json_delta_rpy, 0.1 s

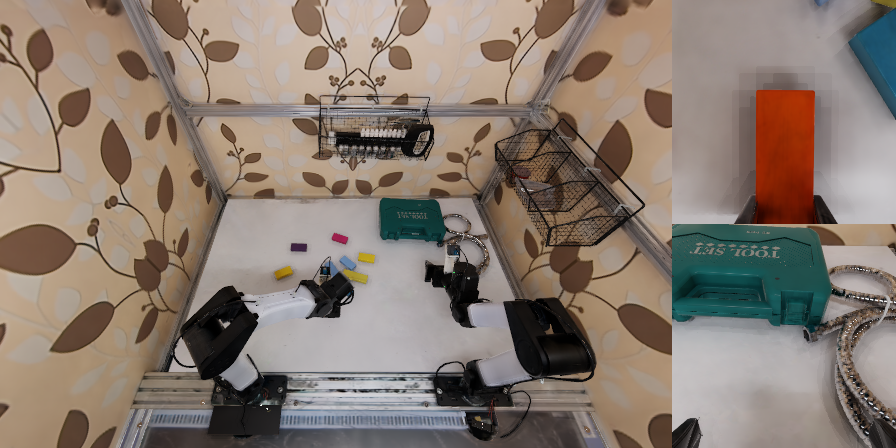R 367 -292 70, 90 -4 -44, -3 -100 2, 93. L 233 105 32, 37 -1 -93, -4 -100 -1, 28. Camera -127 59 889, 63 1 -77, 1 -100 -1

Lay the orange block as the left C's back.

{"left": {"position": {"x": 0.2, "y": -0.2, "z": -2.6}, "rotation": {"roll": 0.1, "pitch": 0.1, "yaw": -0.1}, "grip": 0.00}}
